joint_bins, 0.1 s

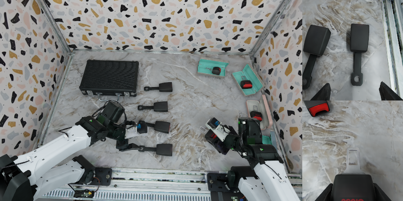R joints 5 36 21 -42 -24 -40, 179 -224 78, 47 44 -77, 77 -63 11, 51. L joints -34 60 32 -34 35 43, 137 93 97, 0 -69 -72, -100 -5 5, 65. Camera -94 32 823, 51 2 -86, 5 -100 0

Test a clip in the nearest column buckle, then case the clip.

117 127 129 125 134 128 28 137 126 132 115 131 138 189
